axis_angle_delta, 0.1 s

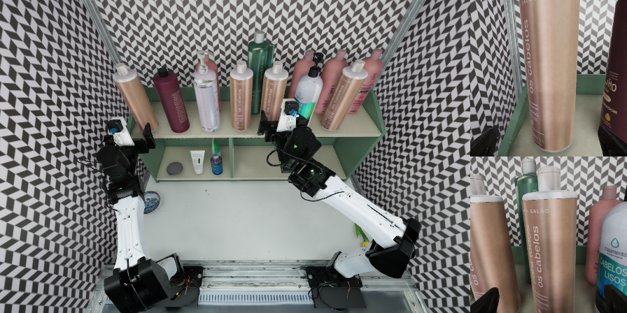R 386 -64 504, 99 7 13, 8 -100 -2, 93. L 383 419 450, 98 10 14, 11 -99 -1, 93. Camera -110 65 899, 63 1 -78, 0 -100 -1

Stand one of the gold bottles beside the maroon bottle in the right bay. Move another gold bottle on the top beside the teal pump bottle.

right position: 0.1 0.1 -0.1; rotation: -0.80 0.52 0.28 1.8; gripper: 9.4
left position: 0.0 -0.2 -0.3; rotation: -0.58 0.58 -0.57 1.7; gripper: 9.4
